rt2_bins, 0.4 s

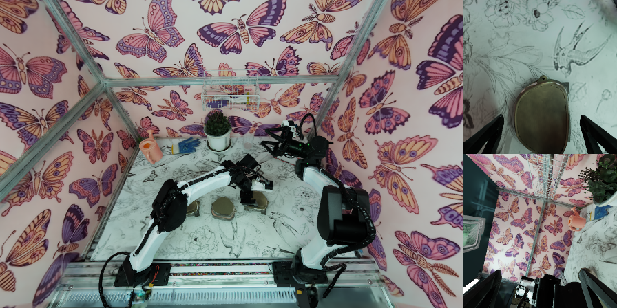R 421 -189 328, 38 92 12, 24 3 -97, 95. L 289 -163 74, -13 -55 -82, -98 22 1, 94. Camera -49 -48 798, 64 0 -77, -1 -100 -1

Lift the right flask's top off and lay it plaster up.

0 128 128 128 128 128 128 0 128 128 121 128 128 128 1
